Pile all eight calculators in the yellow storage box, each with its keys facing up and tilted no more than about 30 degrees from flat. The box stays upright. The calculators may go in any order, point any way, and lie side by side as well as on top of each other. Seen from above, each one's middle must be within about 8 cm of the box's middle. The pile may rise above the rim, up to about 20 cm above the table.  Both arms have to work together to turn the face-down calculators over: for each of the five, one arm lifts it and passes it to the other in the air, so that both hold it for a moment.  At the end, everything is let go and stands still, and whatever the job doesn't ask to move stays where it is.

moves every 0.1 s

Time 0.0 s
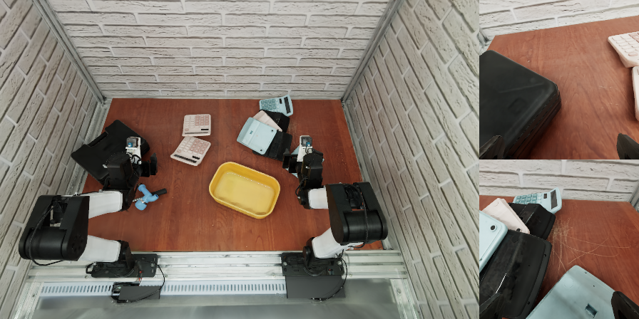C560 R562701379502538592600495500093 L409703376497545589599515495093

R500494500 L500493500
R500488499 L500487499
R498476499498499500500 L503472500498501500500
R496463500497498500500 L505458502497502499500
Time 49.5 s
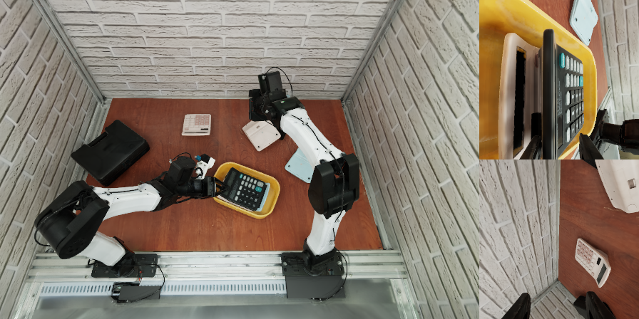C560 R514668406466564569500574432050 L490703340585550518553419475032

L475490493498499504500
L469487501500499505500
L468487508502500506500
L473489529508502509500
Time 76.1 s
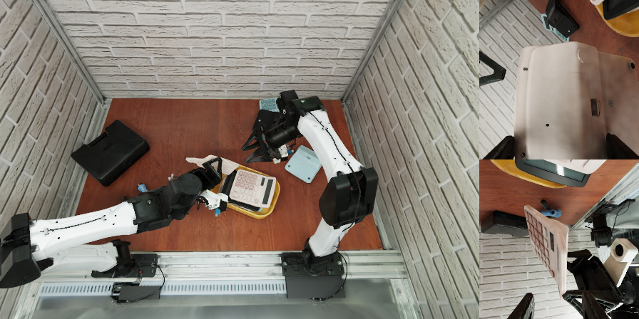C560 R508663349419556483516494402043 L483665344536535586429570501075

R499502505508498502500 L503488505500490498490
R499502505508498502500 L502490506500489499490
R499501505507498502500 L500491505500490499490
R499500504506498502500 L498492505500492499490
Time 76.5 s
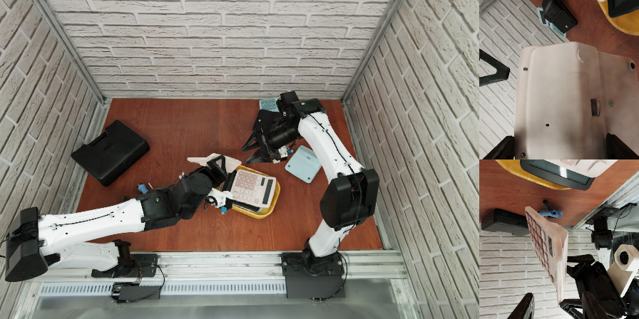C560 R508664349419556485517498402043 L484664345530536588428569496075

R499499504505499502500 L497492504500494498490
R499499503504499501500 L497492503501495498490
R499498503503499501500 L498491503501496497490
R499498503503499501500 L499491503501497497490
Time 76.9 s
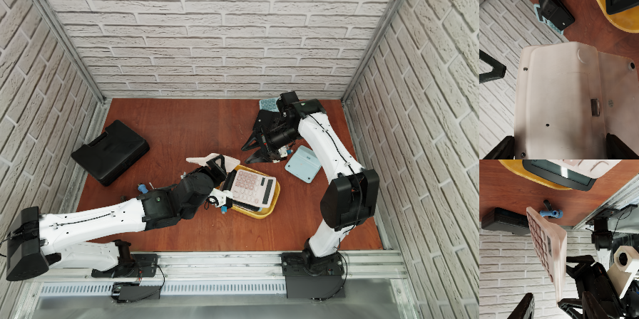C560 R508664350419556485518499402043 L484665345528536589428569494075

R499498503503499501500 L500492502501497498490
R499498503503499501500 L500491502501497498490
R499498503503499501500 L500491502501497498490
R499498503503499501500 L500491502501497497490
R499498503 L500491502501497497490
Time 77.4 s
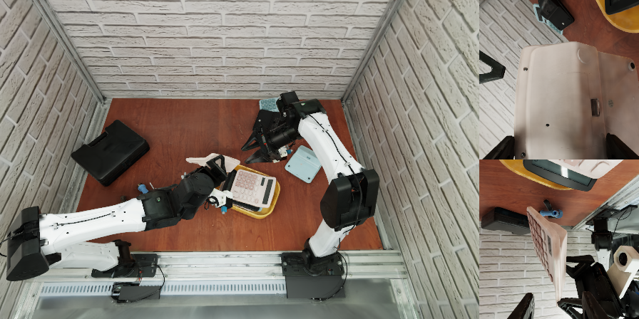C560 R508664350419556485518500402043 L484665345528536589428569494075

R499498503 L500491503501497497490
R499498502 L500491502501497497490
R499498502 L500491502501497497490
R499498502 L500491502501498497490
R499498502 L500491502501498498490
R499498502 L500491502501498498490
R499498502 L500491503501498498490
R499498502 L500491502501498498490
R499498502 L500491502501498498490
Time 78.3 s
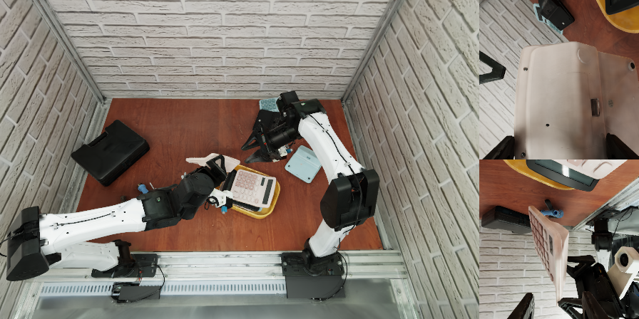C560 R508664350418556485519502402043 L484665345528536589428569494074

R499499501 L500491502501498498490
R500499501 L500491502501498498490
L500491502501498498490
L500492502501498498490
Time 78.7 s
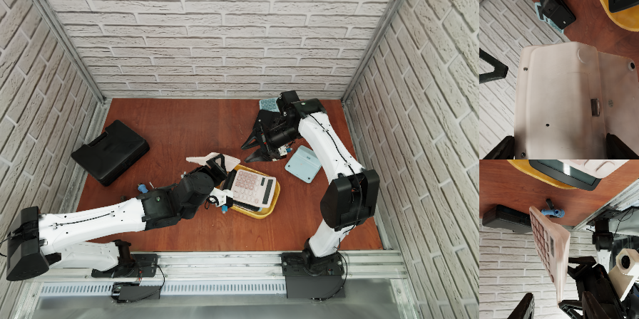C560 R508663350418556486519503402043 L484663346527536589429570494074

L499495502
L499498501
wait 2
R497503499
R494505498500501499500
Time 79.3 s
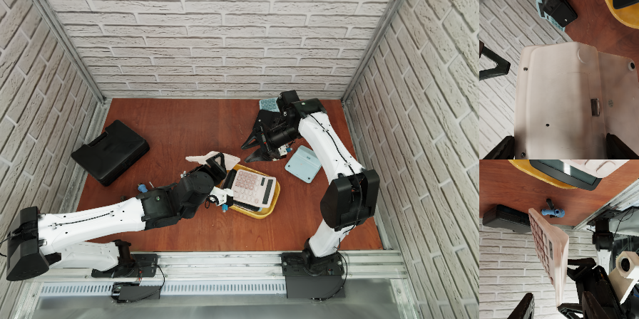C560 R508663351418556486519503402043 L484662346527535590429570494074

R488510497501502499500
R483515495501503498500
R479517493501503498500
R478516497501503499500
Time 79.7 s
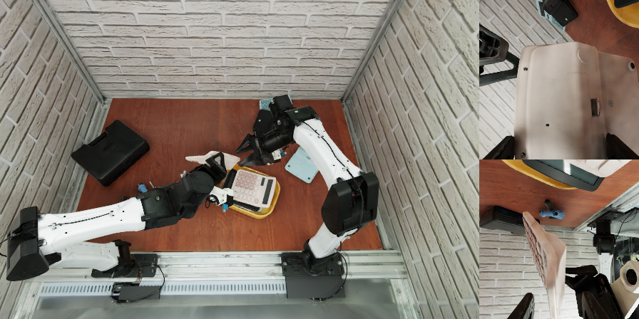C560 R503667348418556487518503402043 L484662346527535590429571493074

R481515501501504499500
R484514502501503499500
R490510503501503499500
R494506502502503499500
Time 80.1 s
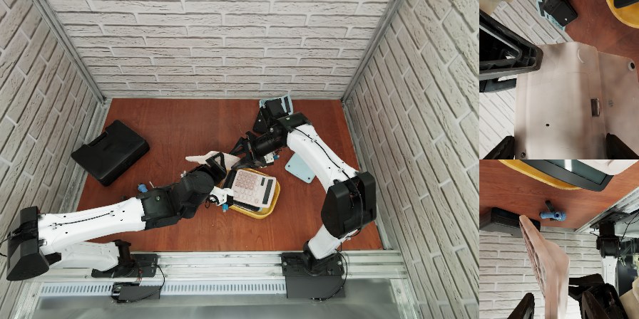C560 R498670348418556488517503401043 L484662346527535590429570493074

R497505501
R498505499
R499504498500501499460
R500504497500501499460
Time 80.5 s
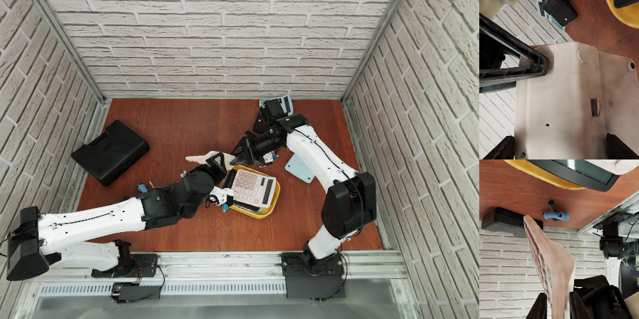C560 R497670349418556489516504401018 L484662346527535590429570493074

R500504496500500498478
R500504497500500498486
R500504497500500498486
R500504497500501498486
R500504497
R500504497
R500504497
R500504497
R500504497
R500504497
R500504497 L501500500500500500520
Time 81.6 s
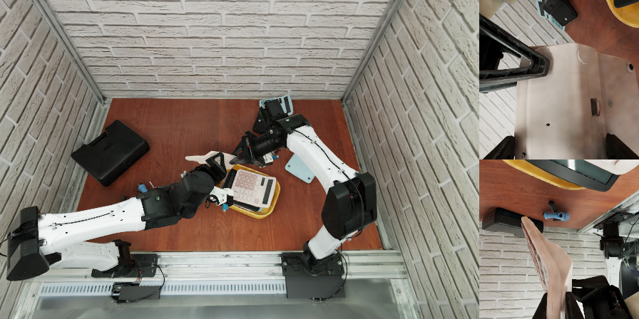C560 R497671349418557490515504401014 L484662346526535590429570493076

R500503497 L500500500500500500520
R501503497501499499490 L500498497500500500515
R501499499502498501490 L500498493
R508501499509494503490 L497491485500499499500
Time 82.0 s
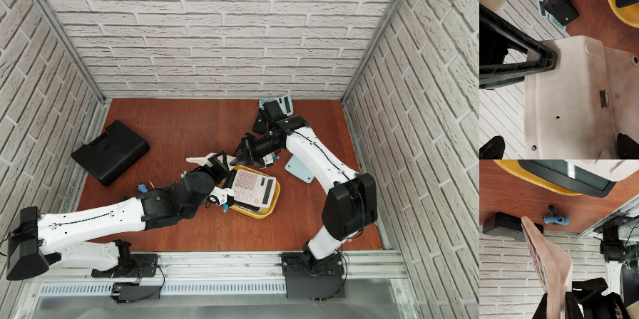C560 R498672348420559490515504401014 L484662345526535590429570493093

R514502499517490504490 L494484478500499497500
R524505499528483506490 L486469479501496487500
R531507501538479507490 L477454484503493478500
R533508501544475508490 L468442497505488466500
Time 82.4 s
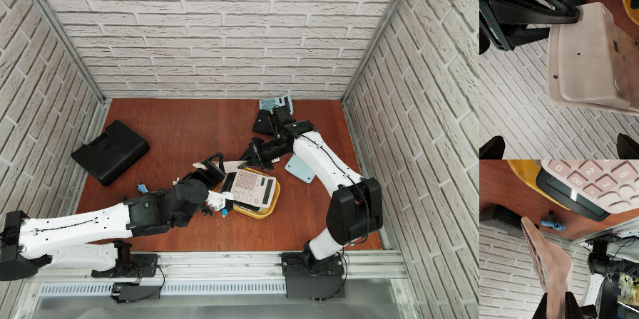C560 R506676348420559493528526407014 L481651339530529591440580494093

R532505500548472509490 L465442506505486459500
R529500500550470510490 L466446513505484454500
R528498499549469511490 L467448517505484450500
R525499497546470512490 L466454518506484448500
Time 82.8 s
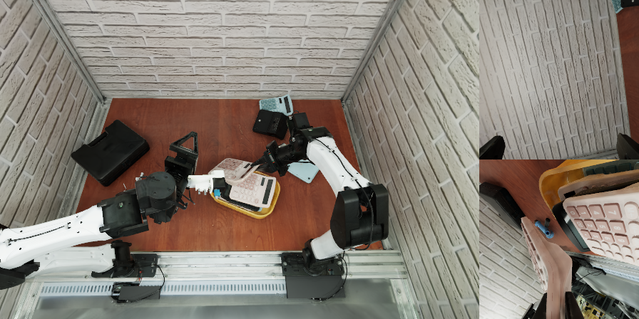C560 R517681349419558498546562436014 L471632342524510597483598494093

R522500496543471512490 L466458517507485446500
R515504495535476511490 L465467516507485445460
R510508496528481511490 L465477516507486446460
R503510497518487510490 L465487516507486446471
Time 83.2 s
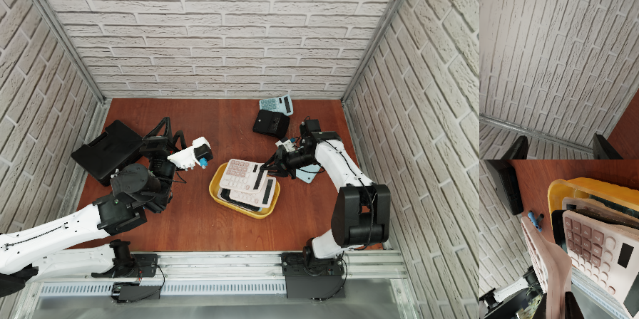C560 R524684348417556498554579470014 L460619347508493599536593504052

R500509499511491509490 L465492515507486445490
R497503502507495509490 L469499514507488448495
R497497504504497509490 L471504513507489452500
R497494504503498509490 L477509510506491463500
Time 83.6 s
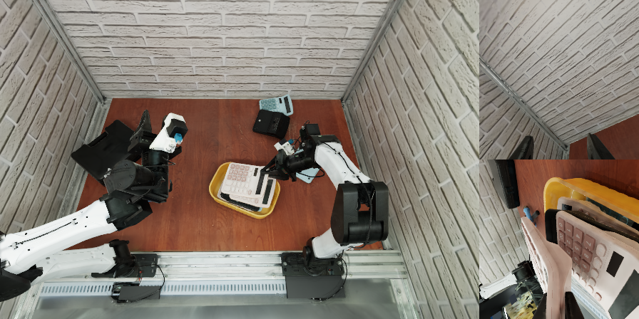C560 R524687348417555497555581478014 L449616351488486598576563518045

R497494503501499508490 L484510507504494472500
R497494503501500508490 L492512505502497484500
R497494503500500508490 L496512504500498493500
R497494503500500508490 L499513503
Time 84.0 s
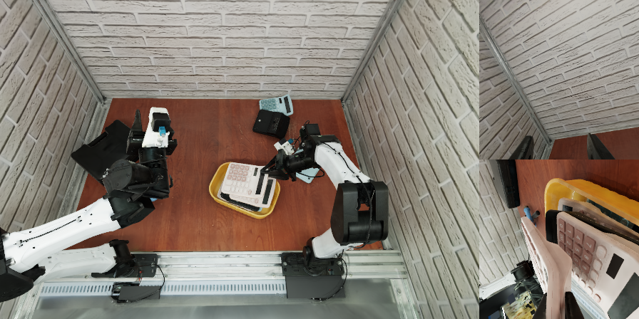C560 R524688348417555497555581480014 L445615352481485597586545524045

R497493502499500508490 L501514503
R497493502499500508490 L502514503498500503500
R497493502499500508490 L502514504498501504500
R497493502499500508490 L503514504498501505500
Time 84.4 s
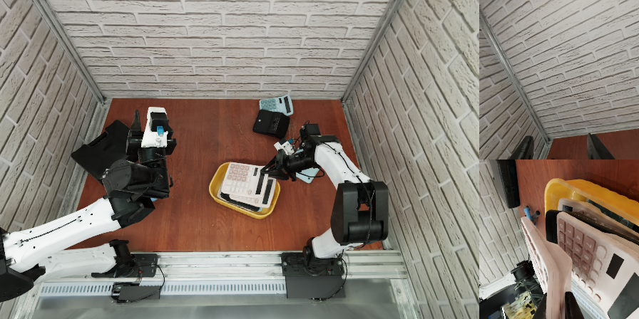C560 R524687348417555497554581480014 L445615352480485597587542525045

R497493502499500508490 L503514504498501505500
R497494502500500507490 L504514503498501506500
R497495501500500506490 L504514503498501506500
R498495501500500504490 L503514504498501506500
